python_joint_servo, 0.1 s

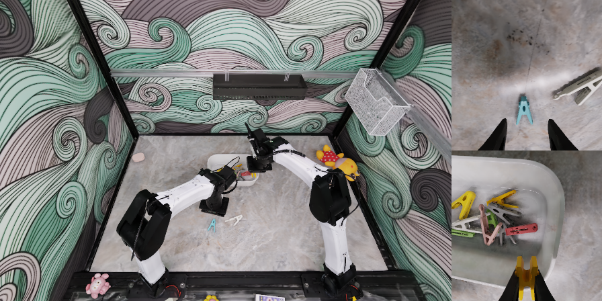R joints 29 125 108 -56 -1 23, 432 -61 96, 27 16 -95, 12 -98 -13, 16. L joints -39 100 69 -58 0 -25, 244 107 67, 3 -2 -100, -24 -97 1, 44. Camera -118 74 872, 65 -1 -76, 0 -100 1
right.servo_j([0.507, 2.175, 1.890, -0.979, -0.020, 0.407])
right.gripper.move(0.016)
left.servo_j([-0.680, 1.738, 1.213, -1.015, -0.001, -0.437])
left.gripper.move(0.044)

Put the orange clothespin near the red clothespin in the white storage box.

right.servo_j([0.572, 2.252, 2.044, -0.978, -0.008, 0.303])
right.gripper.move(0.000)
left.servo_j([-0.705, 1.695, 1.103, -1.002, 0.002, -0.488])
left.gripper.move(0.045)
